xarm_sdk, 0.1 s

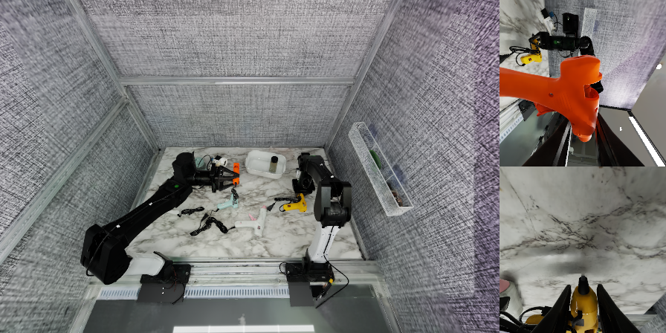R 344 -316 74, -7 0 -100, -3 -100 1, 33. L 261 -1 338, 1 -100 -6, 11 -6 99, 32. Camera -125 -48 887, 63 -1 -78, -1 -100 0
right.set_servo_cartesian([343.9, -315.7, 73.8, 179.6, 3.8, -1.7])
right.set_gripper_position(312)
left.set_servo_cartesian([260.6, -0.6, 338.3, 93.6, 6.2, 1.0])
left.set_gripper_position(305)

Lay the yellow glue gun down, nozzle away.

right.set_servo_cartesian([360.3, -329.6, 36.8, 180.2, 0.2, 0.1])
right.set_gripper_position(0)
left.set_servo_cartesian([255.6, 2.4, 363.2, 90.6, 1.4, -0.2])
left.set_gripper_position(0)
